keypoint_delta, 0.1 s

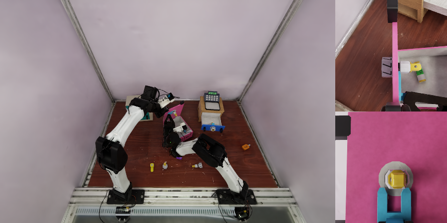R 0 692 536, 5 -19 98, -12 97 19, 15. L -21 622 541, 54 69 47, 48 21 -85, 12. Camera 873, -1 77 64, 100 2 0

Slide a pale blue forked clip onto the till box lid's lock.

R506501505501516502504488496 L500500500495498510506502490
